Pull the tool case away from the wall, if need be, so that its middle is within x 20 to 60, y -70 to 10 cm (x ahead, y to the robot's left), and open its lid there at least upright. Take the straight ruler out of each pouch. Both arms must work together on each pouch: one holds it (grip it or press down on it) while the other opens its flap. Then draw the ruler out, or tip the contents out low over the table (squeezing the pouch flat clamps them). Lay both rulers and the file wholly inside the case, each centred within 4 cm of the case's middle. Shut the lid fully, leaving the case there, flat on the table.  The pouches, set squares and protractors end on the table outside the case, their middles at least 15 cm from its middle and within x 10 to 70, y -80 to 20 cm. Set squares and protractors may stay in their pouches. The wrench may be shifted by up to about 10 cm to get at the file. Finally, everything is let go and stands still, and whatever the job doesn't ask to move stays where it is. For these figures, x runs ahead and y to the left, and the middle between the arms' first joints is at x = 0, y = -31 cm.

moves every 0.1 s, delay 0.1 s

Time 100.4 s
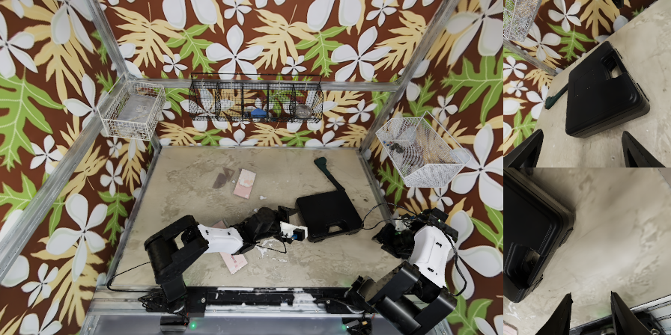C551 R615693318487595527571528436039 L545686336588530537507570429077

hold
hold
hold
hold
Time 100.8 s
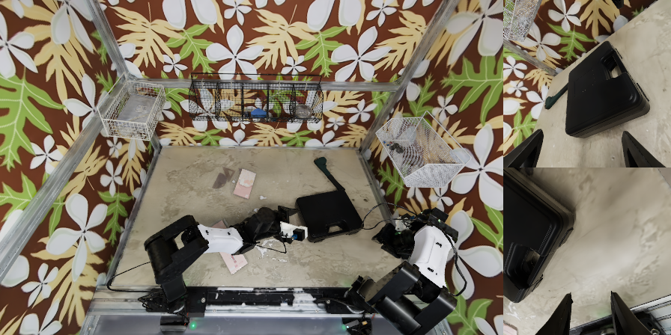C551 R615693318487595527571528436039 L545686336588530537507570429077

hold
hold
hold
hold
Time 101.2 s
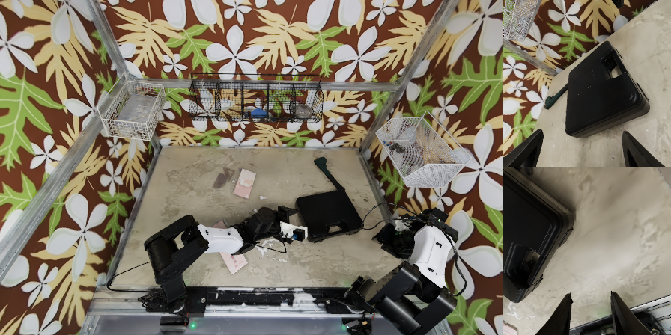C551 R615693318487595527571528436039 L545686336588530537507570429077

done
